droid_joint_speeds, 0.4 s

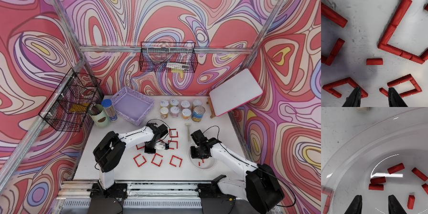R joints 26 72 37 -46 1 27, 193 -211 46, 16 7 -98, -2 -100 -7, 31. L joints -48 108 75 -63 -6 43, 224 86 48, 0 17 -99, -100 1 0, 36. Camera -101 17 896, 63 0 -78, 0 -100 1

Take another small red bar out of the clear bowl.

[-0.01, 0.04, -0.06, 0.11, 0.00, -0.02, 0.66, 0.00, 0.00, 0.00, 0.00, 0.00, 0.00, 0.61]
